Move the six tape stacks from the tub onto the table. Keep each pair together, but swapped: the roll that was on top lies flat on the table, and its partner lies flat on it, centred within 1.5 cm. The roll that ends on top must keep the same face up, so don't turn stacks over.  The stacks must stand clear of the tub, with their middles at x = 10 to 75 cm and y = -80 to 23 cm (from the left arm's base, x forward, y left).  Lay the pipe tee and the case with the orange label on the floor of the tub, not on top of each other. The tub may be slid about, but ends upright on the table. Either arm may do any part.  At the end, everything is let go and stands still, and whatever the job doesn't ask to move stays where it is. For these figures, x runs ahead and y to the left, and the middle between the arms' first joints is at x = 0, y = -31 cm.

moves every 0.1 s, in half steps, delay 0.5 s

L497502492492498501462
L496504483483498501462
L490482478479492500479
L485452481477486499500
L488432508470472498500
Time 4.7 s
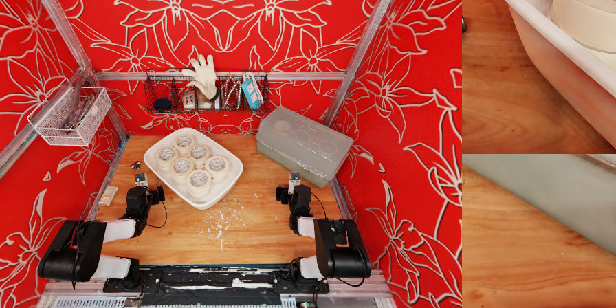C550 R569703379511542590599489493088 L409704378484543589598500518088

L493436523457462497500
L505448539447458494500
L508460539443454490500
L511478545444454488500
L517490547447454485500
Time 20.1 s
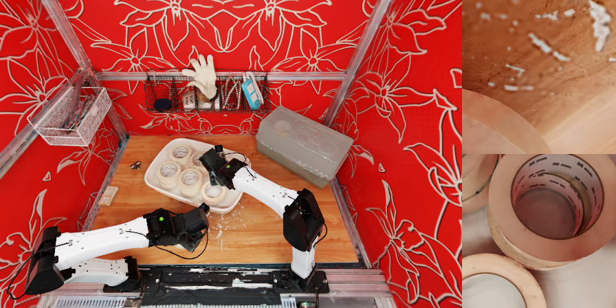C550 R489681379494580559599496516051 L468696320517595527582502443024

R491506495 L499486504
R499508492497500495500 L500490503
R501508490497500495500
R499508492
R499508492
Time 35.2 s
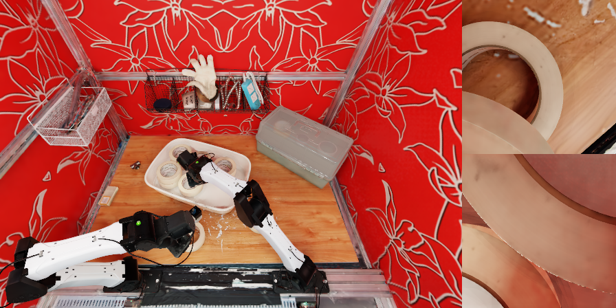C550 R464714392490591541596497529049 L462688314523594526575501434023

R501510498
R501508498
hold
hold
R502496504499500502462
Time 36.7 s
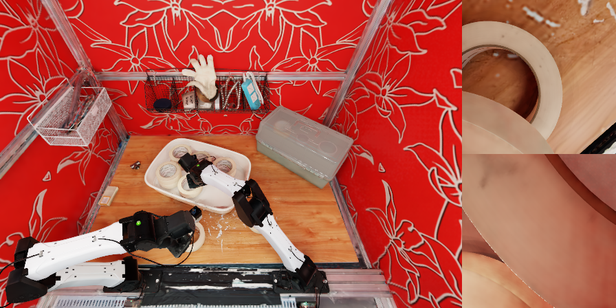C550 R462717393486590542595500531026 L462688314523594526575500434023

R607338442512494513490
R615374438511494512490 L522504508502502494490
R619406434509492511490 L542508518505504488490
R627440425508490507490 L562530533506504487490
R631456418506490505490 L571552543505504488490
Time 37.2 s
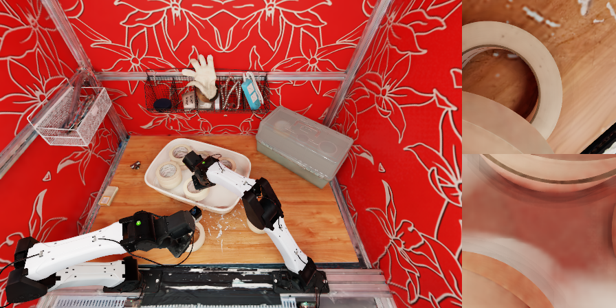C550 R476701381489592537594498534026 L462688314523594526575500434023

R633466409503488505490 L561568543504502493490
R634474405502486504490 L548570539504500495490
R634482405503486505490 L530558526504498495490
R632492403502486504490 L515550516503498497490
R613502416503488505490 L504536511501498498490
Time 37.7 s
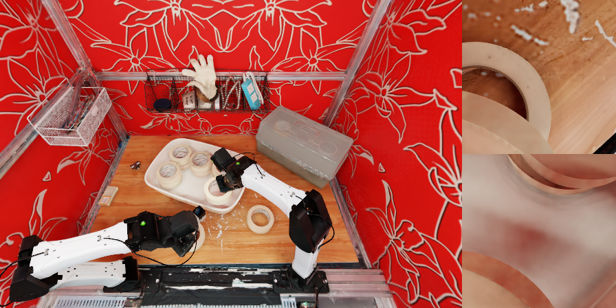C550 R501687367487592537593499536026 L467691316526593527574499433023

R596508430505490504490 L498528509500498503490
R565510456505496504490 L498516509
R545510476505502504490 L496512507499498504490
R516502490505502504490 L496508507
R501496496505500504490 L496508507
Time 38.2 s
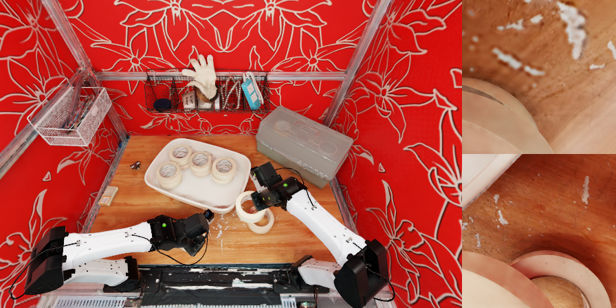C550 R532686349485591538592500538026 L471705319525593526574499433023

R493488502506498505490 L496506507
R492486503506498505490 L496506507
R492486503506498505490 L496506507
R492486503506498505490 L496506507
R493486505506498505490 L498504506500500503528
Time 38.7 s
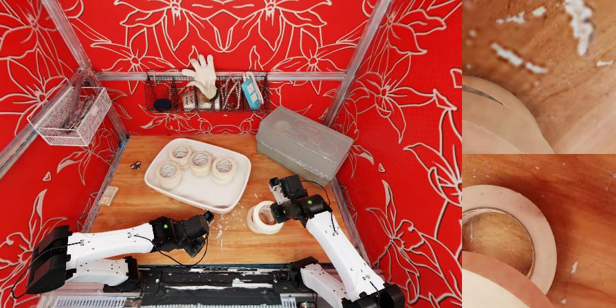C550 R546689341486591539593499536026 L471707319524593526574500433023

R495490503 L500500503502500501528
R496492505 L497498500500500503520
R499494504 L491498498
R500496503 L486488495499502507500
R500496503 L478478492496502510500
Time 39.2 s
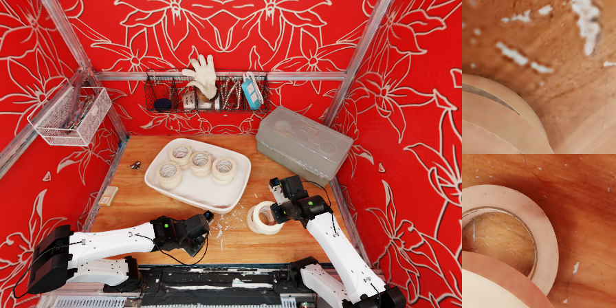C550 R545689341485590540593500537025 L470708320523594526575500434030

R500496503 L477448493496504510500
R500496503 L480418498496506507500
L474408533495498503500
R500496503 L459414562495490503500
L438430592495480503500
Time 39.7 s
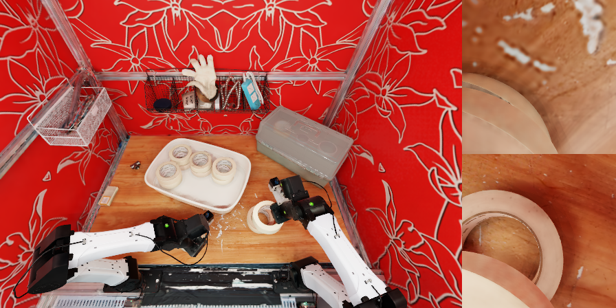C550 R545688341483590540593500537025 L470708319522594525574501433050

L432440602495476503500
L434448612493474502500
L437452618494472500500
L439460625497470497500
L439466630500468497500
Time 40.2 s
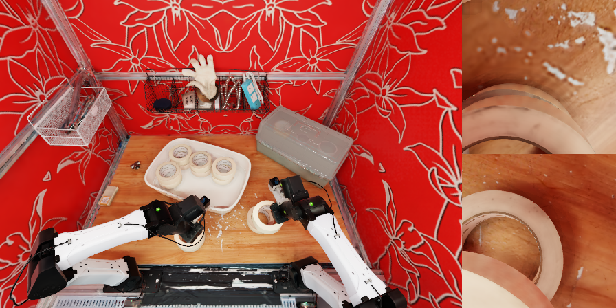C550 R545688341483590541593500537025 L466693329521594528578501438050

L437480633503466497500
L435492635503464497500
L443506617501468496500
L452510607503472497500
L469512572500482497500
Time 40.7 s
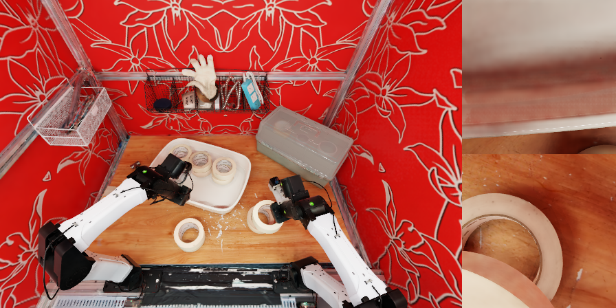C550 R545688341483590541593500537025 L452682357513594533592501461050

L483510546500490497500
L496504520500494497500
L502496510
L506494508
L506492508
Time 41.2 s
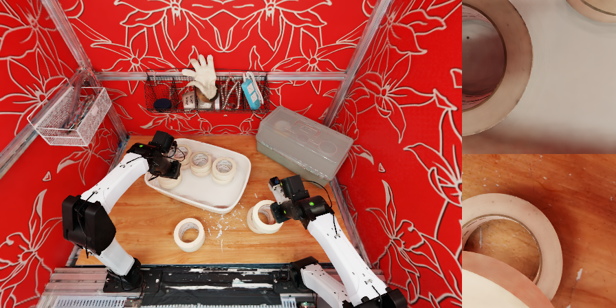C550 R545688341483590541593500537025 L438684382505594535599501484050

L505494507
L505494507
L505496504
L504498501
hold
hold
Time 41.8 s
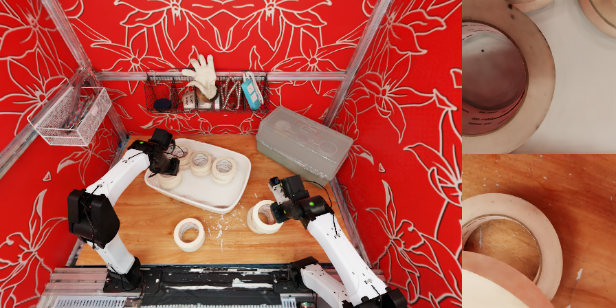C550 R545688341483590541593500537025 L436685386504594534599501487050

hold
R496502520506502500490 L503510508
R492504543513502501490 L503518518
R487528563514502502490 L504540541
R484552573514502502490 L504556562
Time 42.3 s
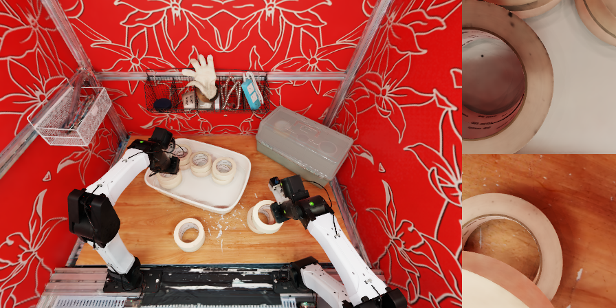C550 R545688341483590541593500537025 L436684386504594535599500488050

R488578559506502500490 L503574569
R493586542501502498490 L503582569
R497574521500500500490 L503576548506502500500
R500564506500500500490 L502568528506504500500
R502550494498500499490 L499554513506504500500
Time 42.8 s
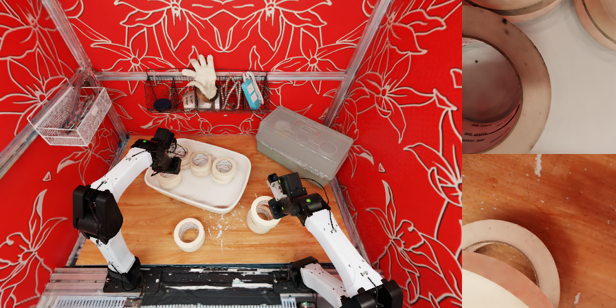C550 R543689347482588545593500537025 L437689389504594533599500488050

R505544488496500499490 L497544503
R505532486494500498490 L496530502
R505528483493500496490 L496520499
R503522484494500498490 L494516498
R503522484494500498490 L494518495
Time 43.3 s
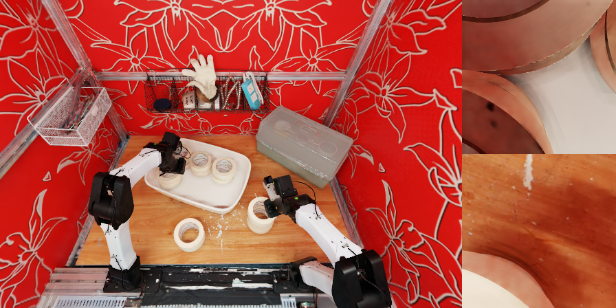C550 R542704353484589543593500536025 L438704399504594534599499490050

R503522484494498498490 L494518492497504503500
R503522484494498498490 L495516490496504502500
R503522484494500498490 L497510492
R503518487494500498490 L500504497
R501508493497500497525 L500500497499500502461
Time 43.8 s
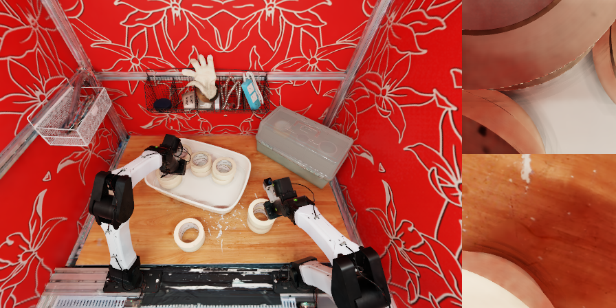C550 R543706353484589543593500536025 L438706400505593536599499489050

R500502497498500499525 L501500498499500502461
R501500493497500500519 L498502493496500502478
R505502488494500498500 L498504487494500500488
R506494481491500498500 L497486482493500502488
R508484475488500495500 L497468476490500502488
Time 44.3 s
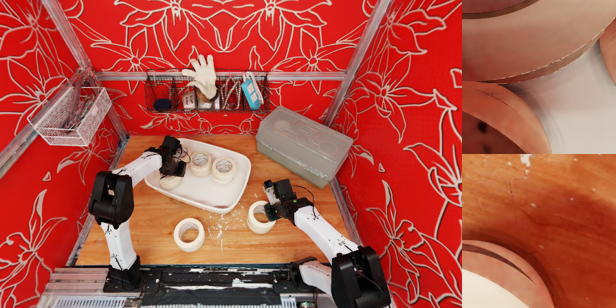C550 R543708351484590541593500536031 L437708399505594535599500488033

R505454483490504496500 L495428469489502504490
R500424497494506498500 L494388468490504502490
R465404531509502502500 L482362460498508499490
R430400553517496505500 L467348450507508498490
R395414565517490507500 L437372421515510498490
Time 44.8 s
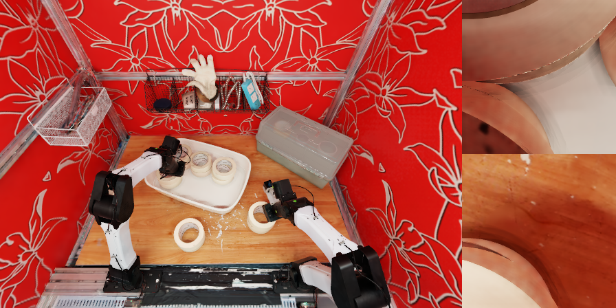C550 R543708350485591539593500536049 L437708399505594534599500488024

R380424573515488508500 L413394405524510497490
R373430575516486509500 L398442379520510499490
R368430578519482509500 L395476371516512500490
R362434579522480511500 L402502369510516501490
R357440582524478513500 L407514366508520499490
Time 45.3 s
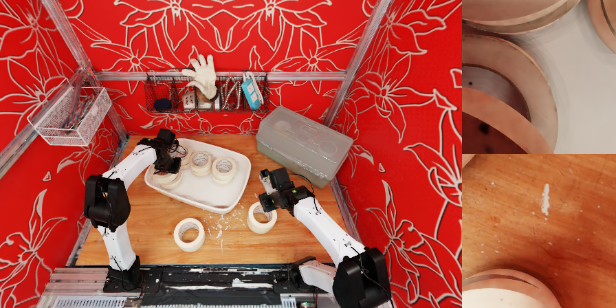C550 R536692356482588545592500538049 L434694392506596528599498484024

R355454581522478514500 L409512367508522499490
R351464579522476514500 L410510366511522499490
R353476576521476516500 L418500381511518499490
R353486574521476516500 L429496396510514501490
R370496564517478514500 L447490433509506502490
